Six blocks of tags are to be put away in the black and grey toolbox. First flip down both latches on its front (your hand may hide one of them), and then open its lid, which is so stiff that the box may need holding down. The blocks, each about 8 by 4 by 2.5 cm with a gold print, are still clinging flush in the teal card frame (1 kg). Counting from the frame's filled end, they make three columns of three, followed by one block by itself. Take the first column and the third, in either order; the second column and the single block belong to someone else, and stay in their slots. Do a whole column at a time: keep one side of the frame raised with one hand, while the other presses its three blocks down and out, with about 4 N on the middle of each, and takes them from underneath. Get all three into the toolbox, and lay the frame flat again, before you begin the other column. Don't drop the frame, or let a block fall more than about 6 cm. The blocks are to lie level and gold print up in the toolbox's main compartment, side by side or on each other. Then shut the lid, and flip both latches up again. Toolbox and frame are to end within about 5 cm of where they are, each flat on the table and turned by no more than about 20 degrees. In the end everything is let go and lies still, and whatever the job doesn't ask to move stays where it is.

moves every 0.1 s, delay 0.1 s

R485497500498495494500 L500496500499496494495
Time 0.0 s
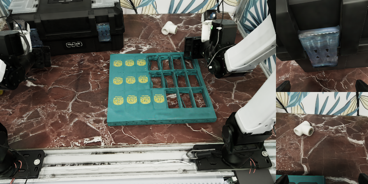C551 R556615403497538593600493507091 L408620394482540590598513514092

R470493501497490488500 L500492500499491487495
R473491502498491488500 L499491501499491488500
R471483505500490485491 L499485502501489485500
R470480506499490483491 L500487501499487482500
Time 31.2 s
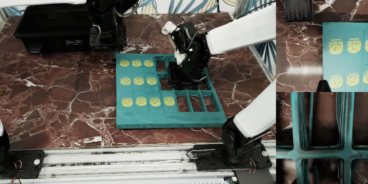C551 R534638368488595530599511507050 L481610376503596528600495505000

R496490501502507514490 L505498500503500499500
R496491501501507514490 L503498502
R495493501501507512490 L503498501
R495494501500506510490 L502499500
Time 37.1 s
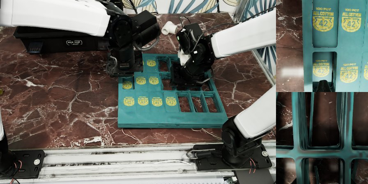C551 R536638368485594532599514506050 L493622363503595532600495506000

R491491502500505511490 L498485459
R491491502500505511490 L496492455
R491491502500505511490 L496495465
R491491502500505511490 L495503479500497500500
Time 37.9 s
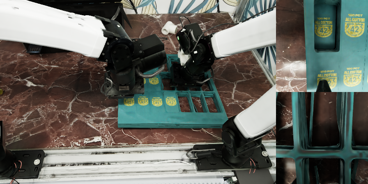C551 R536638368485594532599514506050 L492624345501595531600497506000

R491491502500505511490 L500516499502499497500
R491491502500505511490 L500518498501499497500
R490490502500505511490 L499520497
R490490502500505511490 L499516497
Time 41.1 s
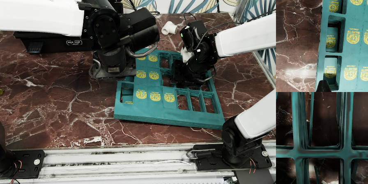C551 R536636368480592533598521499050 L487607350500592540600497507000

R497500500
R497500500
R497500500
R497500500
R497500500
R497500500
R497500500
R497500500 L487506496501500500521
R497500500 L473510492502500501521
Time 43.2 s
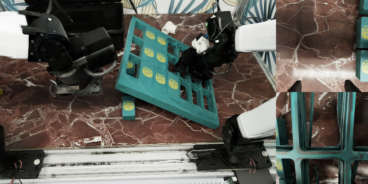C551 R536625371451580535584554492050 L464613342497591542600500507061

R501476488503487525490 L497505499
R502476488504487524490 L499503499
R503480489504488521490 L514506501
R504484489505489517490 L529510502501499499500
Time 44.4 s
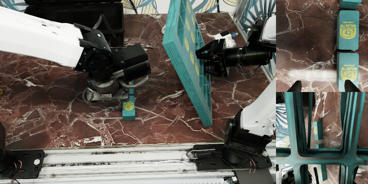C551 R545614372418546534547588494050 L481622344496591542600502507061

R504504492503496493490 L520505498500499500500
R504504492503496493490 L516504498
R503504492503496493490 L515504499
R502504493503496493490 L514504498
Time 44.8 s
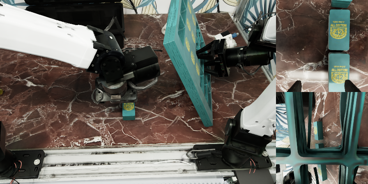C551 R546613372418546534547588494050 L486623344496591542600502507061

R501504494503496494490 L514504498
R501504495503496494490 L514504498
R501504496503497494490 L512503498
R501504497503498495490 L509502498
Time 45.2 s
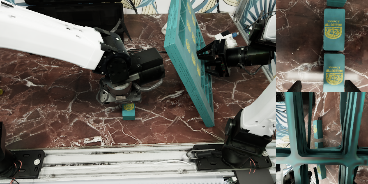C551 R546613371418547533548588495050 L489624344496591542600502507061

R501505497502498495490 L507501498
R501505498502499496490 L506501498
R502506499501499497490 L506501498
R502506499501499497490 L504501498
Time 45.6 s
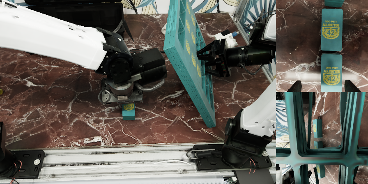C551 R546613371418547533549587497050 L490624344496591542600501507061

R502506499501499497490 L502501498
R502506499501499497490
R501506499501499497490
R501506499501499497490
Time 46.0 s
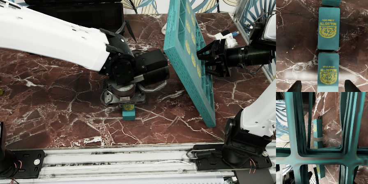C551 R546613371418547533549587497050 L491624344496591542600501508061

R502506499501499497490
R502506499501499497490
R502506499501499497490
R501506499501499497490
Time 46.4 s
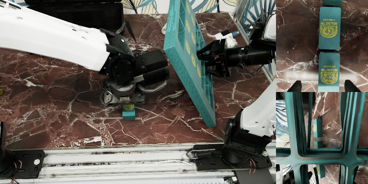C551 R546613371418547533549587497050 L491624344496591542600501508061

R501506499501499497490
R505504499501499501490 L505513503499503500500
R509502499501499505490 L510526506499505500500
R513500499501499509490 L510533507499505500500
R514499500501499511490 L508534506499504499500
R509499500501499508490 L504529503499503499500
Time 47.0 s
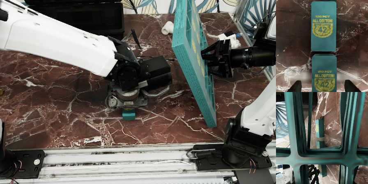C551 R549612371416542533544590496050 L493631345496591542600502505061

R503499499502498504490 L502525503
R499499499502498502490 L501517502
L499511502
R501501502 L498506501
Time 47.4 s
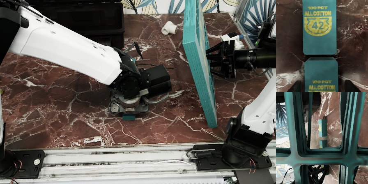C551 R550612370414538533540592497050 L494637345496591542600502503061

R501502502 L497505501
R501502502 L496506500
R501502502 L495506500
L496505500499501500463
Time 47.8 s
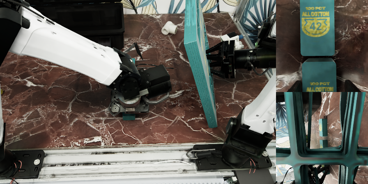C551 R550612370413538532539592497050 L494638345497590543600502503061

L498502500499501500463
L501500499499500499481
L500500499499500500488
L500500499499500500488
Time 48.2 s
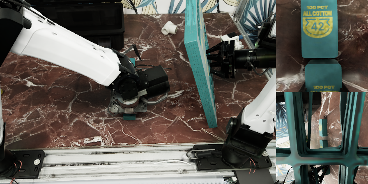C551 R550612370413537532539592497050 L494639346497591542600502503038

L500500499499500500488
L499485499
L497470499
L496459499
L499458501
L499458503502500497490
L496464503
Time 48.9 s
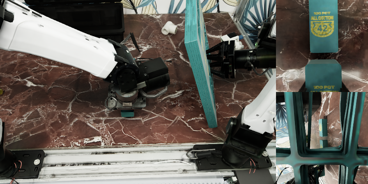C551 R550612370413537532538592497050 L493631345497591540600502502038

L494468502
L496469503
L498471503502500498490
L499473503503500498490
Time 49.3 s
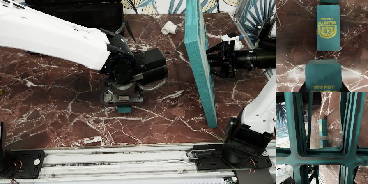C551 R550612370413537532538592497050 L490626345496592540600503502038

L500475503503500497490
L500476503503500497490
L500475504503500497490
L501475504503500497490
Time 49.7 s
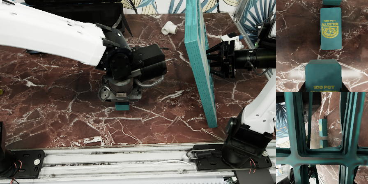C551 R550612370413537532538592497050 L489623344495592539600504502038

L502477504503499497490
L503480504503499497490
L503483504503500497490
L503484504503500496490
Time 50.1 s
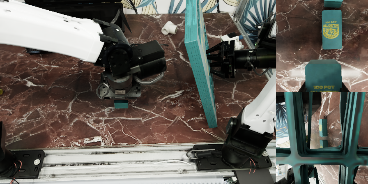C551 R550612370413537532538592497050 L489621344495592539600505502038

L504484504503500496490
L504485504503499496490
L504486504503499497490
L503491503502499498490
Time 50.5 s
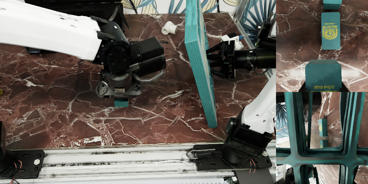C551 R550612370413537532538592497050 L489618345497592540600503502038

L501496502
L499499501
hold
hold
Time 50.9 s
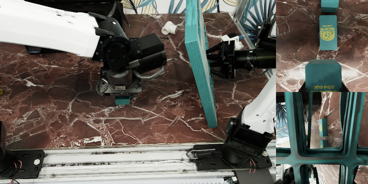C551 R550612370413537532538592497050 L490617345498591541600501502038

hold
hold
hold
hold
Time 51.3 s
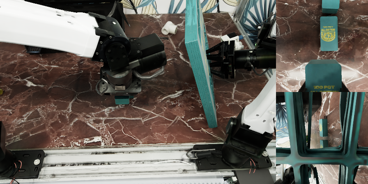C551 R550612370413537532538592497050 L489617345497591541600502503038

L488484506500503501490
L475467512499505503490
L473466525501505502490
L477474534501505500490
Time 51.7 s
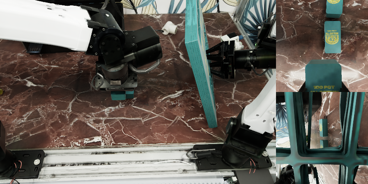C551 R550612370413537532538592497050 L485611348497591542600502503038

L483490536501506501490
L485501537500506502490
L489503537500506501490
L490503537500506499490
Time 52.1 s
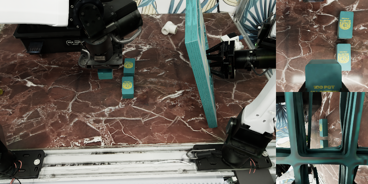C551 R550612370413537532538592497050 L476605361496589545600503505038

L491503537500506499490
L492502538500506498490
L493502539500506498490
L494503541500506498490
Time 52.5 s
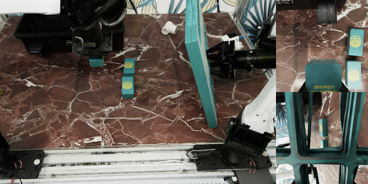C551 R550612370413537532538592497050 L470605371494589546600503506038

L494506541500505499490
L494509541500505499490
L494509541499505499490
L495508543500505498490
